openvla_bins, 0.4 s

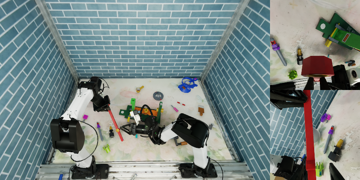R -74 232 830, -98 -4 20, 20 15 97, 44. L -167 121 835, 34 55 76, 89 -45 -7, 12. Camera 903, 1 -64 -77

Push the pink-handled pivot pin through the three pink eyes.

128 128 128 128 128 128 119 128 128 128 128 128 128 0
